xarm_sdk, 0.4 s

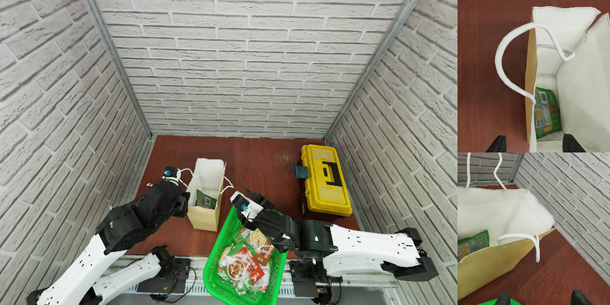R 163 9 331, 79 54 -31, 62 -63 47, 44. L 181 217 303, 72 -17 -67, -15 -98 9, 43. Camera -99 60 890, 63 0 -78, 2 -100 2
right.set_servo_cartesian([162.8, 9.1, 331.2, 123.2, -55.7, 95.9])
right.set_gripper_position(425)
left.set_servo_cartesian([181.3, 217.0, 303.4, 172.2, -47.5, -2.9])
left.set_gripper_position(415)

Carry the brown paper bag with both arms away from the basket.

right.set_servo_cartesian([209.8, 41.2, 306.8, 118.7, -61.5, 99.8])
right.set_gripper_position(397)
left.set_servo_cartesian([194.9, 216.3, 263.2, 172.2, -47.0, -3.9])
left.set_gripper_position(399)
